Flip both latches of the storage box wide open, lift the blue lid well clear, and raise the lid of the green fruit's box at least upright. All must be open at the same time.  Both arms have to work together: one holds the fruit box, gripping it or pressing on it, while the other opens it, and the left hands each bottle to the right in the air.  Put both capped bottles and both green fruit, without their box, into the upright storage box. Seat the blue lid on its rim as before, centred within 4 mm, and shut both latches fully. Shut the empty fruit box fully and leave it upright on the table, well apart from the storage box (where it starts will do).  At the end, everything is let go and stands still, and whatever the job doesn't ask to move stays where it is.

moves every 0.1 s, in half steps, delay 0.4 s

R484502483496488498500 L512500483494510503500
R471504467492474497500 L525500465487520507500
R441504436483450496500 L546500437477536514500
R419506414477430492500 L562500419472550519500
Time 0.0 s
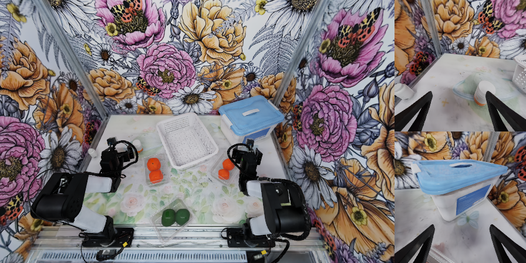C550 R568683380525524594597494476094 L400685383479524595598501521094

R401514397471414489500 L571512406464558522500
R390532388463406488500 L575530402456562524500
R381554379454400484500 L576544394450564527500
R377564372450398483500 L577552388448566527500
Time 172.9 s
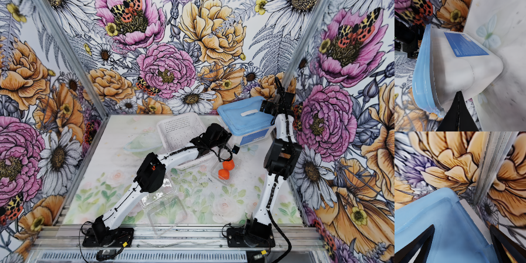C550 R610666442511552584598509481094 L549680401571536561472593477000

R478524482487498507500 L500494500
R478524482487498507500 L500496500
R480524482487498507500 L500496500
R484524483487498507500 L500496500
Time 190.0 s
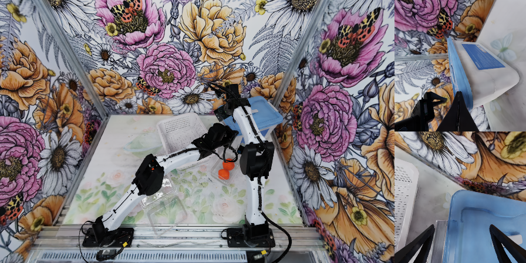C550 R542663428497576565585468541094 L555667394577524559480597486000

R521510494492496499500 L500524500
R522512496492496499500 L498524500
R520514496492494499500 L498524500
R514516495492494499500 L500526500496500504500
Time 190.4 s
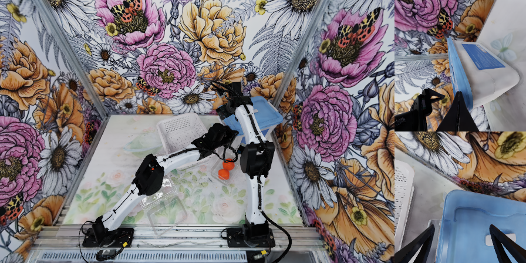C550 R545662429497576565585468541094 L555667394577524559480597486000

R509520493492494499500 L500524498
R505526491492494499500 L500524498
R503526492494494501500 L500524500
R503530492494496501500 L498524500
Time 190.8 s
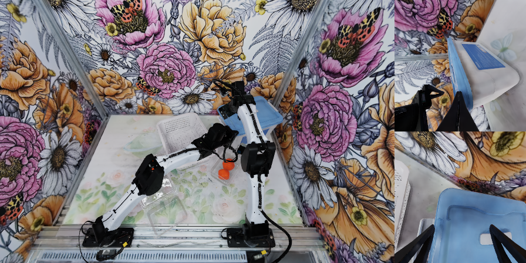C550 R549662430498576565585468541094 L555667394577524559480597486000

R503530492494496501500 L500524500
R503518492 L500524500
R503518486494498499500 L500524498
R504518483492498499500 L500524500
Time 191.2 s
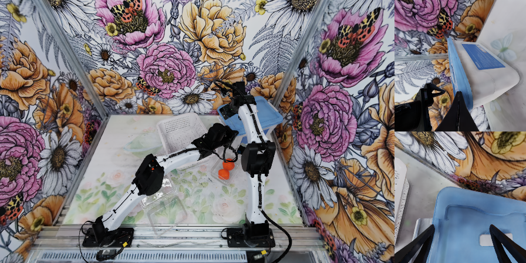C550 R549663431497577564585468542094 L555667394577524559480597486000

R504518481492498497500 L498524500
R504518481490498497500 L498524500
R504518481490498497500 L500524500
R504518481490498497500 L500524498496500504500
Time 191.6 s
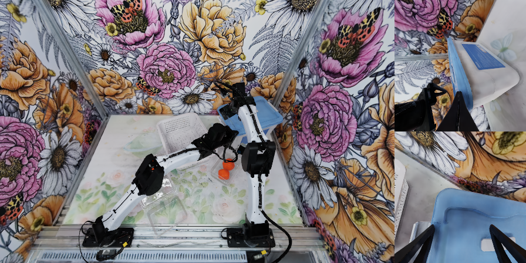C550 R549664432496576565585468542094 L555667394577524559480597486000

R504518481490498497500 L500524498
R504518481490498497500 L500524500
R504518481490498497500 L498524500
R504516483492498499500 L498524500
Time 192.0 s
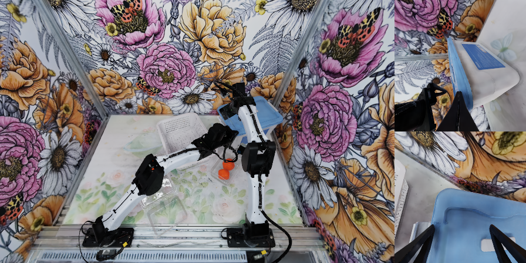C550 R549664432496576565585468542094 L555667394577524559480597486000

R503516488492498499500 L500524500
R503514490492500499500 L500524500
R501514494494500499500 L500524500
R500514496 L500524500
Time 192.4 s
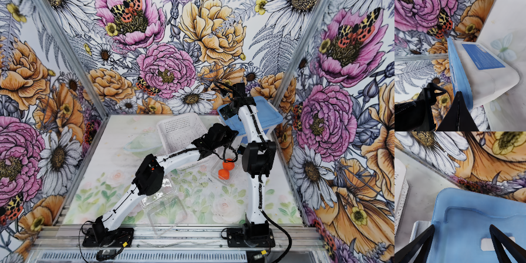C550 R549664431496576565585468543094 L555667394577524559480597486000

R500512498 L500524500
R500512498 L500522500
R500512498 L500524500
R498512500 L500522500
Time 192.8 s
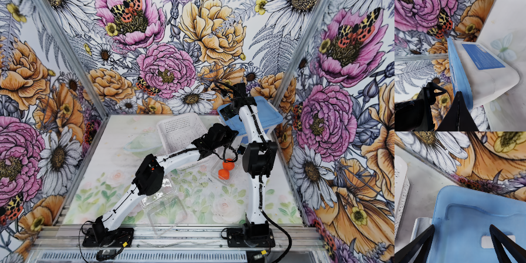C550 R549664430496577564584468543094 L555667394577524559480597486000

R498512502 L498522500
R498512502 L498524500
R500512502 L500524500
R498512502 L500524498
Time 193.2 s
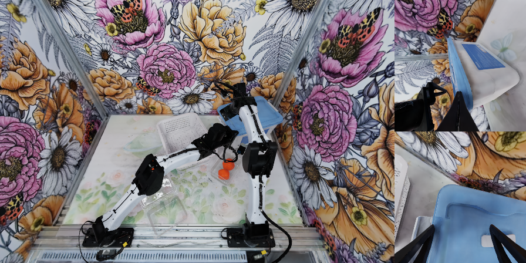C550 R550664430496577564584469544094 L555667394577524559480597486000

R498510502 L500522498
R498510502 L500524500
R498510502 L498522500
R500510502 L498522500
R498510502 L498522500
R498494500 L500524498
R496478500 L500522500
R475476492501500494500 L500524498
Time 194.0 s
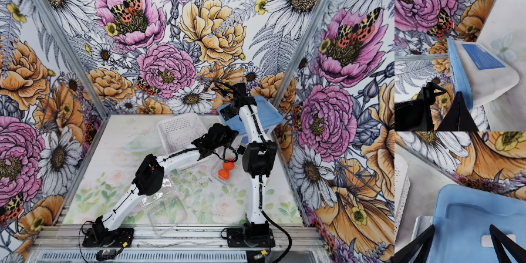C550 R550664430496577563584469544094 L555667394577524559480597486000

R454474484507500487500 L498524500
R439478478510502483500 L498522500
R427482475512500483500 L498522500
R434482483513500489500 L500524498496500504500
R465452508526502495500 L500522498496500504500
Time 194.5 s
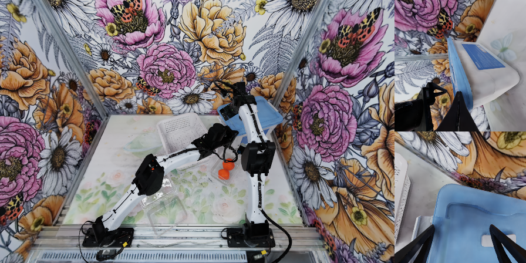C550 R549664430497579562584468544094 L555667394577524559480597486000

R473466513522500504500 L500522500
R473476513521500506500 L498522500
R471476513519498508500 L498522500
R473484513517498506500 L500522500
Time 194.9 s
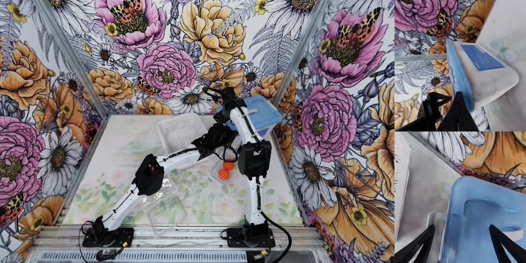C550 R543669424507581558579460546093 L555668394577524559480597486000

R473490515515498507500 L500522500
R473496515513498507500 L500522500
R473502515511498507500 L500522500
R475508515511498507500 L500522500
